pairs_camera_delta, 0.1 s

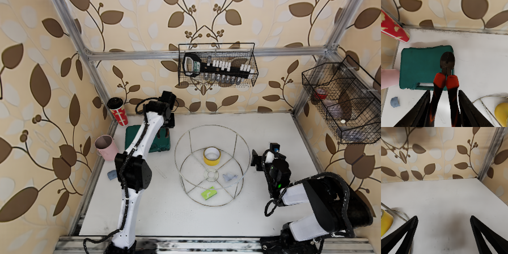R 345 119 890, 5 -58 81, 100 4 -4, 93. L -138 -14 948, -17 19 97, 98 -5 18, 47. Camera 879, -4 -66 -75

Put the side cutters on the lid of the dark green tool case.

R: position x=+0 y=+0 z=+0 | L: position x=-10 y=-21 z=+20 rotation rx=+5.5 ry=-0.4 rz=-1.8 grip=-45
